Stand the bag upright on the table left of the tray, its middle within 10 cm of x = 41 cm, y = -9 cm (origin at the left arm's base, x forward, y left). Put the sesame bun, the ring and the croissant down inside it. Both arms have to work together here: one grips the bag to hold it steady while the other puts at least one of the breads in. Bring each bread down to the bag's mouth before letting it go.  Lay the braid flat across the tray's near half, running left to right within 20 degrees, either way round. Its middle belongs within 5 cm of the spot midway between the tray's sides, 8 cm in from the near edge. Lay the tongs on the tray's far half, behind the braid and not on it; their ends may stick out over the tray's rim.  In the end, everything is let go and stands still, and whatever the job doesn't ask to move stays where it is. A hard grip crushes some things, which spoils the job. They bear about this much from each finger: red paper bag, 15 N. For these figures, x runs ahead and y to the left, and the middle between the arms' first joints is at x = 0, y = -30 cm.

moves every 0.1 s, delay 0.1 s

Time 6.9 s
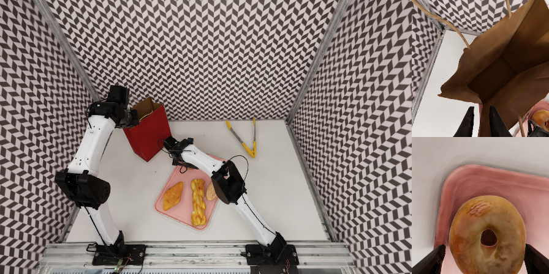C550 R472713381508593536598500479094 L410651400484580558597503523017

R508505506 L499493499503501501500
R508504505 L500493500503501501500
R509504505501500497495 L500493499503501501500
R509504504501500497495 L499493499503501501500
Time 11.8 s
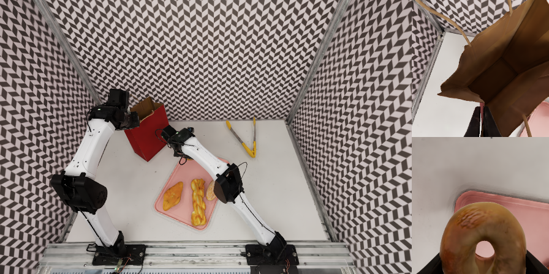C550 R475695384511590542598498478076 L410652399484578561598503522002

hold
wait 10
R496487494505494500500 L500494499500502500500
R492475488509487499500 L499488498500503500500
R486460483514481500500 L496482492500510500500
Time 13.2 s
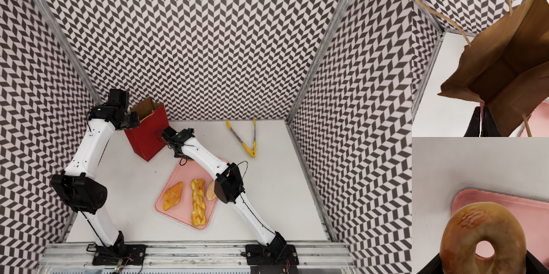C550 R476698380514591539598493482076 L410652399484578561598504521002

R477442489521478504500 L493478487500515499500
R476439492523478506500 L491482481500520499500
R479445494522478505500 L493481477501523499500
R481451495521479504500 L496483476502526499500
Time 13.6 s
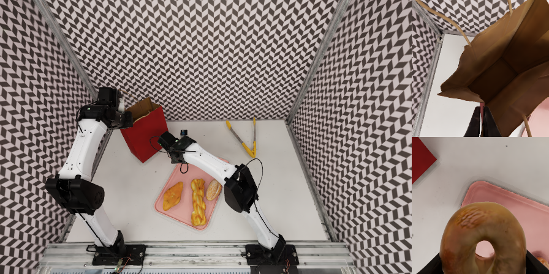C550 R471683373499584554600498505076 L405647395492578561600504509002

R481453494520479504500 L499489477501528499500
R480451492520479505500 L500496478500528499500
R479449490520478506500 L501500479499529499500
R479447489520478508500 L502500478499529498500
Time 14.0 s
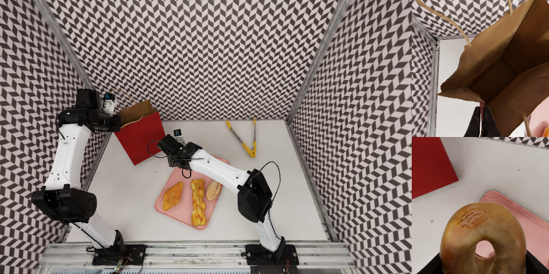C550 R468675369486577563597498523076 L401645389503578562599504490002

R478447488519477509500 L502498477500529498500
R477447486518477510500 L503498475501530497500
R475447485518476511500 L504498474501530497500
R475448483517476512500 L504500473501530497500
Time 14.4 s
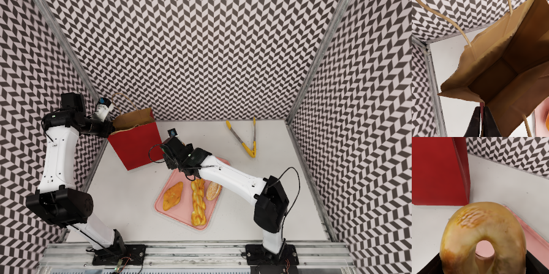C550 R464663364468565569590498543076 L396646383517579558594503467002

R475448482516476512500 L505501473501530497500
R476449482515477513500 L505504476501528496500
R477453483514479513500 L506506480501525496500
R480459484512481512500 L507508485501522495500
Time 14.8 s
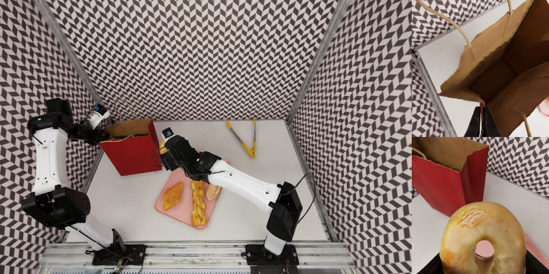C550 R460652359449554567579499561076 L393647376530580553584504446002

R483468489509486509500 L509507492501516495500
R485471490507488509500 L509509496500512494500
R487473491507490508500 L509510498499508494500
R489472491506490508500 L508511498498506493500
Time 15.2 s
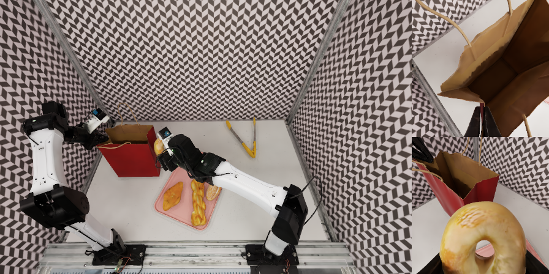C550 R456646356438547563571500570076 L393648373536579550576506435002

R490472492506491508500 L507510498498505494500
R491473492506492508500 L507507499498504494500
R492473493506493508500 L506507499499503494500
R492473493506493509500 L506507500499503494500
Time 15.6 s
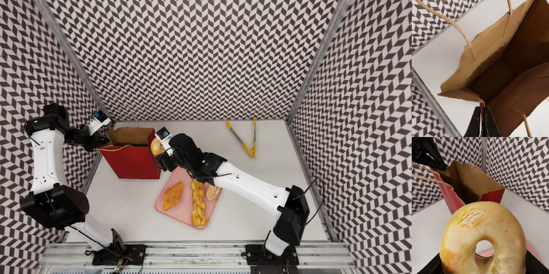C550 R454643354432543559566500575076 L393650372537579548574505433002

R493475494506493508500 L506507500499503493500
R494478495505494507500 L506503500499503494500
R495481497504496506500 L506503499499502494500
R496482498504497506500 L506503499499502494500
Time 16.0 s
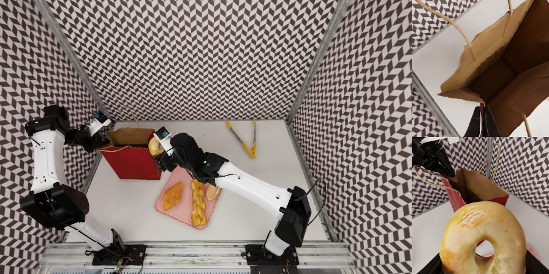C550 R453641353429541557562500578076 L393651372539579548574505432002

R497483499504498506500 L506503499499502494500
R497483499504498506500 L507502499499502495500
R498485499503499505500 L506502500499502495500
R498489500502499503500 L505502500499501496500
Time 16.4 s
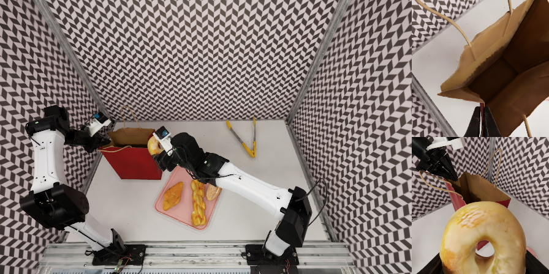C550 R453638352426537557561501579076 L394651372541578547573503432002

R499494500 L503502500498501497500
R499498501 L501503500
hold
hold
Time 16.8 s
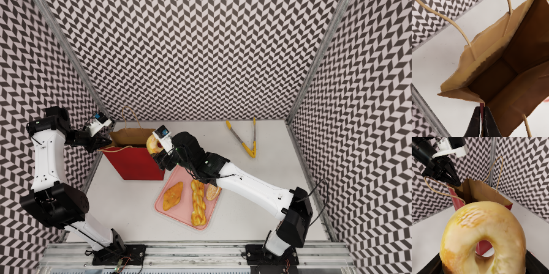C550 R452637352426536556561501580076 L395652372544577546572500431002

hold
hold
hold
hold
hold
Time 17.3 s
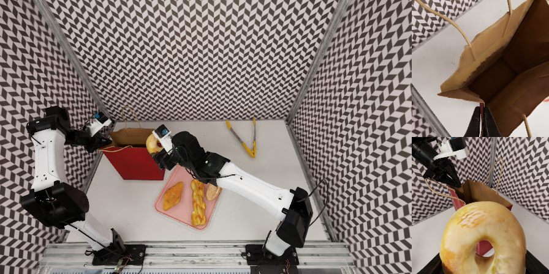C550 R452636352425535557561501580075 L395652372544577546572500431002

R500503500
R500504500
R500504500
R500504500
R500504500
R500503500
R500503500
R500503501
R500503501
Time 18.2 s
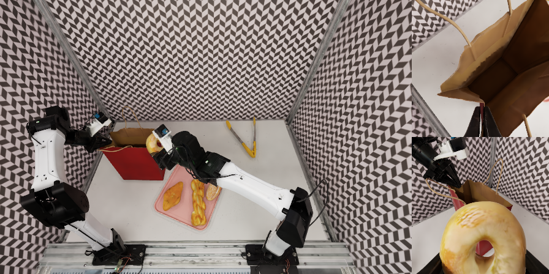C550 R452636352425535557561501580075 L395652372544577546572500431002

R500502501
R499502500
R487499509501500501500
R475495517502499503500
R466491525504499505500
R472491519504499505500
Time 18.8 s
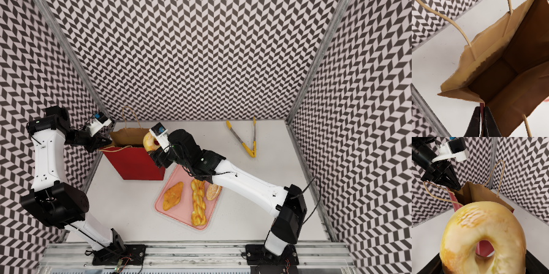C550 R448636355425535557560501580075 L395652372544577546572500431002

R472487518504498506500
R470482520505498507500
R465479525506498509500
R473486521505499507500
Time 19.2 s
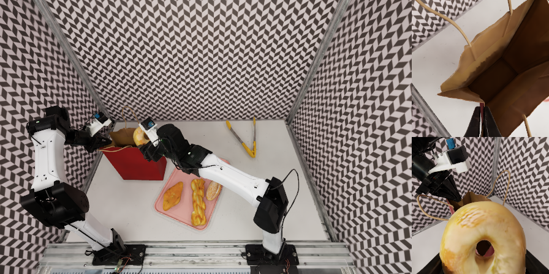C550 R437634362423530557559501580075 L395652372544577546572500431002

R473492521504499506500
R471492522504499506500
R465489526505498507500
R473493521504499505500
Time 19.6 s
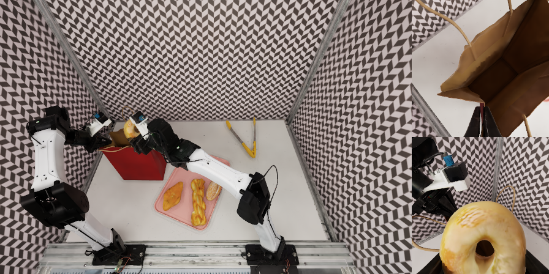C550 R427632369421523557559501581075 L395652372544577546572500431002

R476508519501499501500
R478521518498499498500
R479523517498499497500
R485533513495499494500
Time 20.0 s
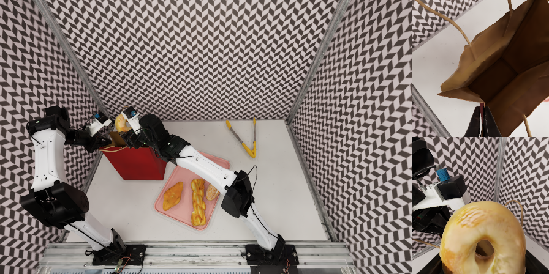C550 R417632376420518557558501581075 L395652372544577546572500431002

R492539508493499491500
R498533504494499491500
R500527503495500493500
R500518502496500495518
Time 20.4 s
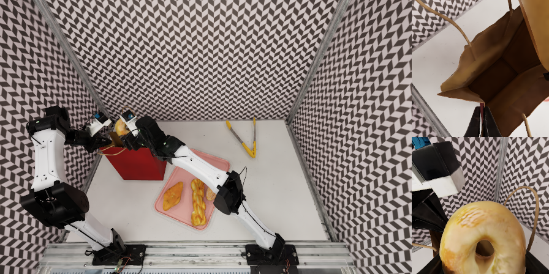C550 R416641377421527555558501582075 L395652372544578546572500431002

R500514503498500497518
R499511503498500498512
R500511503
R500511503
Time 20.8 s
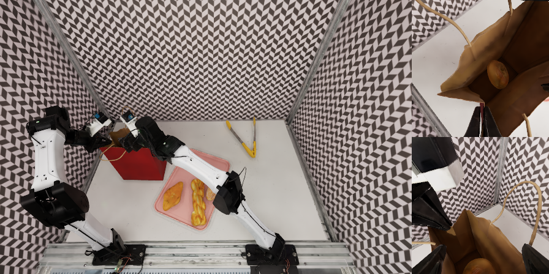C550 R416642377422529555558501582092 L395652372543578546572500431002

R500510503
R508490497500500500500
R516469491501500501500
R515470490
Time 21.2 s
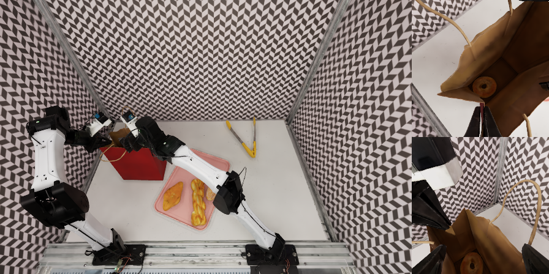C550 R416643377422529555558501582092 L395652372543578546572500431002

R514467491
R512466492503500504500
R510470494503500504500
R509471494503500504500
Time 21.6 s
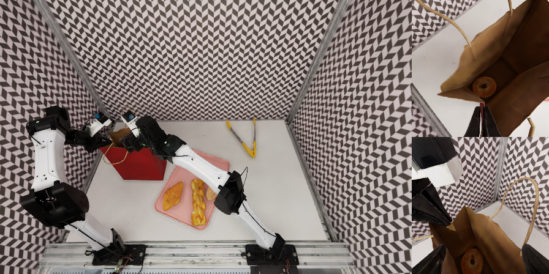C550 R417642376422532555558501582092 L395652372543578546572500431002

R508471495503500504500
R507474495503500504500
R505483497502500502500
R502493499
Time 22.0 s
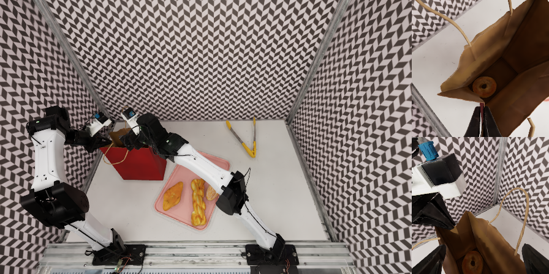C550 R420634375421527555558501582092 L395652372543578546572500431002

R499502501
R498506501
R498505502
R498506502
R498505501
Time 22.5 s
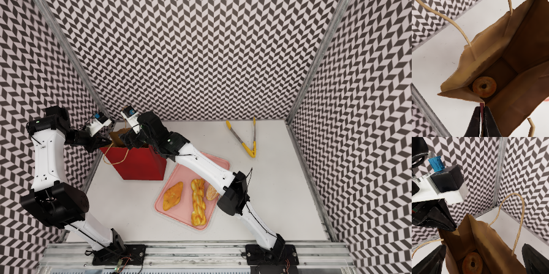C550 R420633374421527555558500582092 L395652372543578546572500431002

R498508502
R497509502
R497508502
R498508502
R498507501
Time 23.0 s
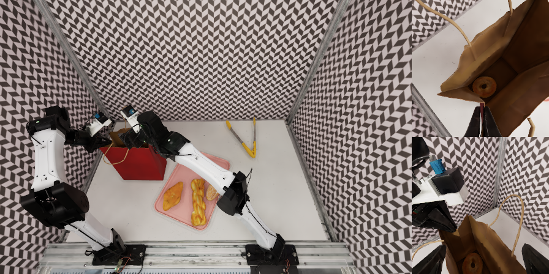C550 R420633375421526556558500582092 L395652372543578546572500431002

R499505501
R499504501
R500504501
hold
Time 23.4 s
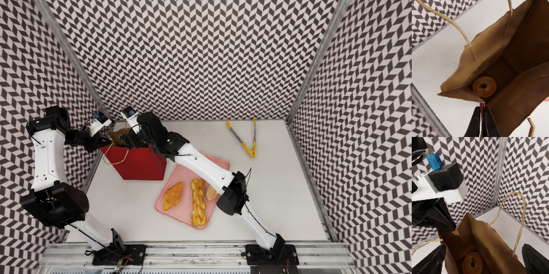C550 R419634375421527555558500582092 L395652372543578546572500431002

hold
hold
R513499490499501499500
R525500482498502498500
R536494473498503498500
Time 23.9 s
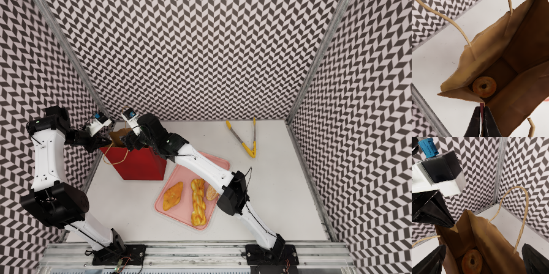C550 R421644373424536554558501582092 L395652372543578546572500431002

R530466476502503504500
R531468476502507502500
R529480474500510500500
R531497469496511496500
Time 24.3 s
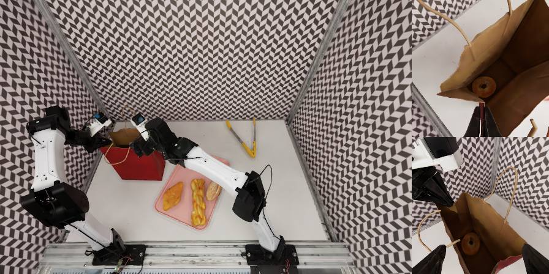C550 R432641368427538557562499579093 L395652372543578546572501431002

R528505467494515495500
R527509469492520494500
R524515473490524493500
R521521476489526492500
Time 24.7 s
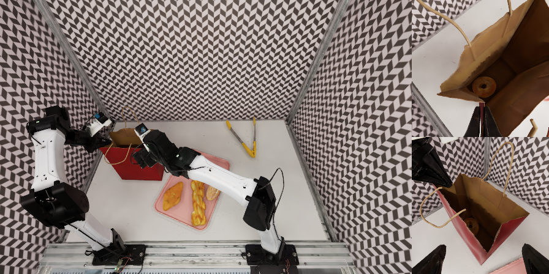C550 R437646357439548563572499570093 L395652372543578546572501431002

R520525480488527492500
R517527485488528493500
R515535486487528492500
R516542484486528491500
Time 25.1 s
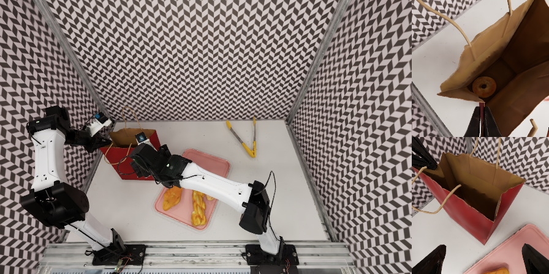C550 R439652352455558568584501554093 L395652372543578546572501431002

R518544480485528491500
R520543478485528492500
R523542476485527493500
R525543476485527493500
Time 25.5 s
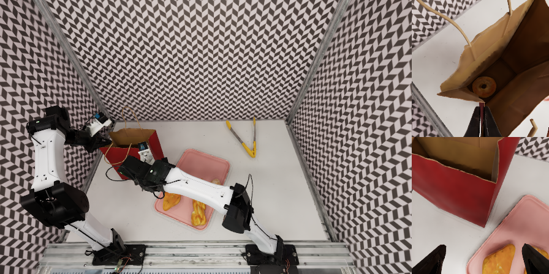C550 R440665347476571566594501533093 L395652372543578546572501431002

R523530481490521494500
R522529481490520495500
R522531478489520496500
R518525480491517497500
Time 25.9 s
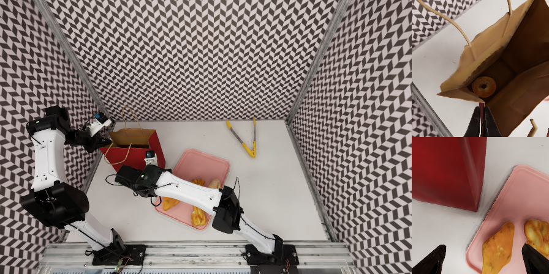C550 R445677341494580559599500510093 L395652372543578546572501431002

R517530477489516497500
R516531476489516498500
R515531476489515498500
R515532478490514497500
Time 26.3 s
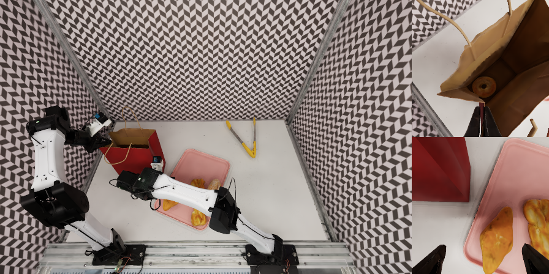C550 R448685337501586551600502495093 L395652372543578546572501431002

R514527480491511497500
R513524482493509497500
R511519484494508497500
R508512486496506499500
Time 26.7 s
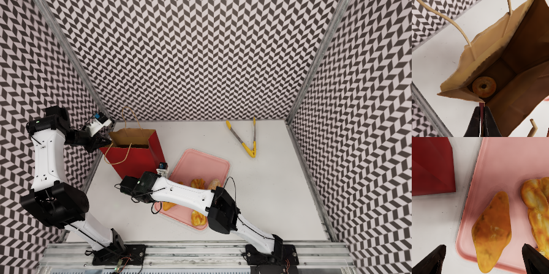C550 R451692334507589545599500486093 L395652372543578546572501431002

R506508487497505499500
R508509487497505498500
R507505488497504499500
R508506488497504499500
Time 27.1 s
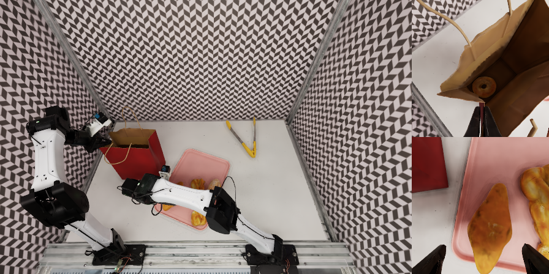C550 R451696332508591541598500481093 L395652372543578546572501431002

R508503489497503498500
R506498491
R505494493
R506494493
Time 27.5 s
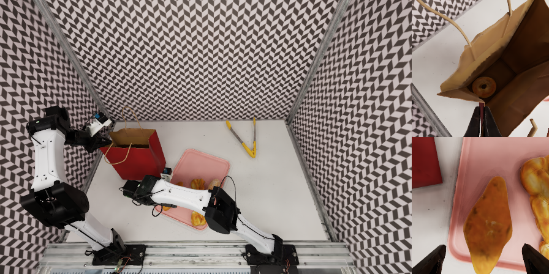C550 R452699331509592538598500478093 L395652372543578546572500431002

R506494494
R506493494
R506494494
R505494495
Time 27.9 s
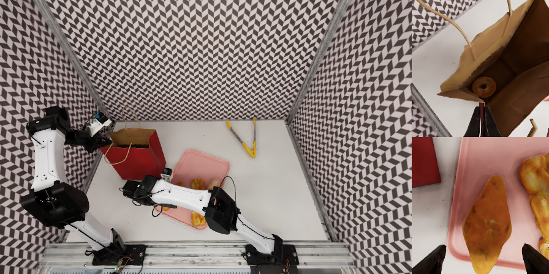C550 R453699330510592538597498478093 L395652372543578546572500431002

R503494498
R502494500
R501494502
R500494502
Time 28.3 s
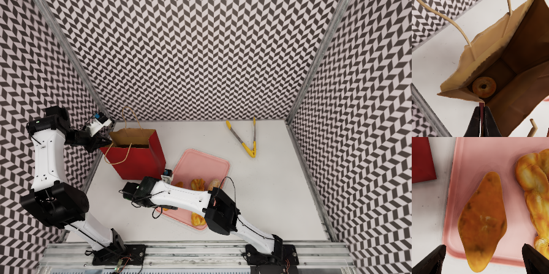C550 R454699328512592537597497478093 L395652372543578546572500431002

R499494502
R499496502
R499498502
hold
